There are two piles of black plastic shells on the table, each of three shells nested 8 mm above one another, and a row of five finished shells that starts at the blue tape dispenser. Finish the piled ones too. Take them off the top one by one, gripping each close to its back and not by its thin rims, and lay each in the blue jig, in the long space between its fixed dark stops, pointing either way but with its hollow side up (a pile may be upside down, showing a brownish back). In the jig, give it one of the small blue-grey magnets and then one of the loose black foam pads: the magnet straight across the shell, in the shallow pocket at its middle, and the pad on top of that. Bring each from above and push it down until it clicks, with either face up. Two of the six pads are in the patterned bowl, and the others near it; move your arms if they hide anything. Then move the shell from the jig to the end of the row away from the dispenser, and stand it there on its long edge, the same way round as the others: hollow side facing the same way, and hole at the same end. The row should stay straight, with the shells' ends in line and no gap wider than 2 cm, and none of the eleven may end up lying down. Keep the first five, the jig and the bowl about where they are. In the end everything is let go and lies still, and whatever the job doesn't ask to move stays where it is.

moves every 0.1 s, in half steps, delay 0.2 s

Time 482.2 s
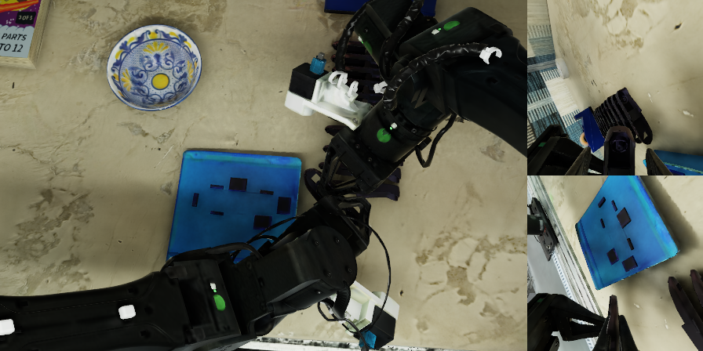C572 R505690307444576467551563559007 L513690300553562558445577468048

hold
R507504507 L491492491
R511508513498504500494 L484484482
R514512517 L475476474
R516514516 L467480471
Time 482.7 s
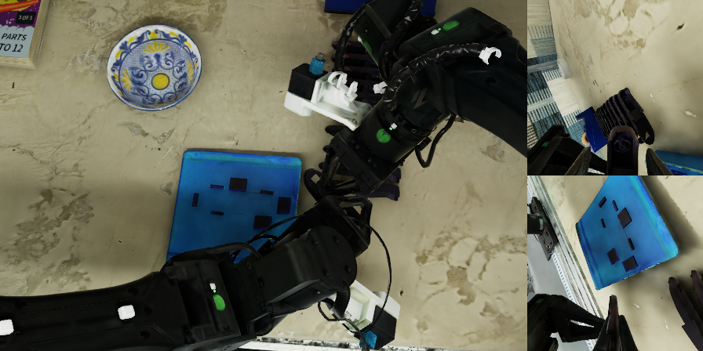C572 R505690307444576467550563559007 L513689300554561558445578469048

R509510511504496496494 L446498487491488507540
R504506504509488493494 L430518505485480512540
R504504502517482486494 L407528518475470515525
R506502501522476482494 L392530525471464515505
R506500503520480482494 L404530520473468513500
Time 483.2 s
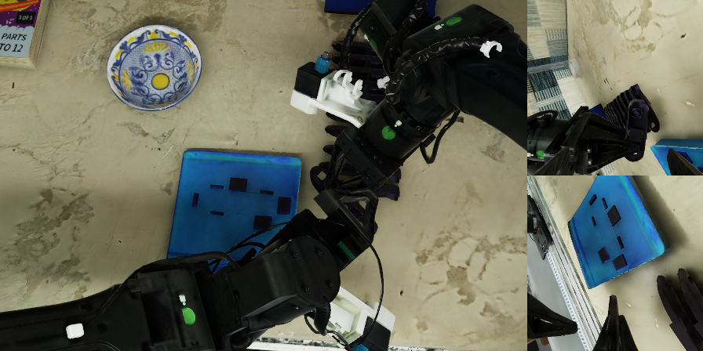C572 R507692309446577467551561561007 L510680297556560558449579467088

R511502505522478480494 L405530514471468511500
R513504507524476477494 L403532512467468511500
R513502505520480482494 L416532509469474511500
R513502505520478480494 L412524509467470511500
R515504507522476478494 L412518507465470510500
